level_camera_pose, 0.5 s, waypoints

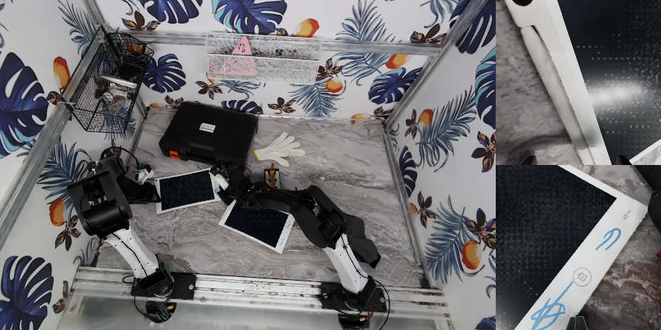R -92 929 458, -53 72 44, 64 0 77, 0. L -354 920 400, 37 93 2, 93 -37 -7, 54. Camera 944, 1 85 52, 100 -1 0
R477732364447572544564500577000 L411730350537593502593463493054

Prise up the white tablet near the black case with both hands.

R477734364447572545565500576000 L413732347538593497592462494053
